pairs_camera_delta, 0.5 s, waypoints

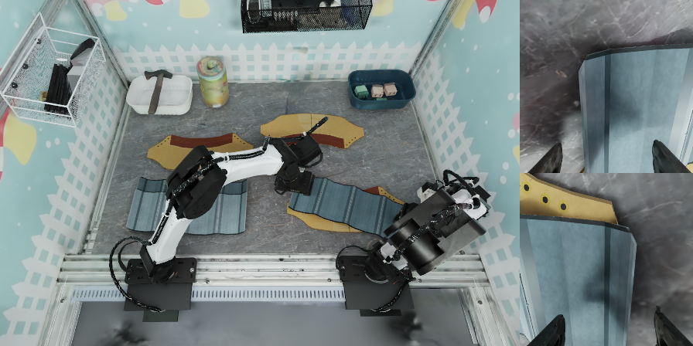R 442 152 898, -15 28 95, 92 39 3, 66. L 123 54 961, 29 42 86, 91 17 -39, 66. Camera 902, -2 -48 -88

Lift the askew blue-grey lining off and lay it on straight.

R: position x=+0 y=+0 z=+0 rotation rx=+0.1 ry=-0.1 rz=-0.1 grip=-60 | L: position x=-1 y=+0 z=+0 rotation rx=+0.0 ry=-0.3 rz=-0.5 grip=-60
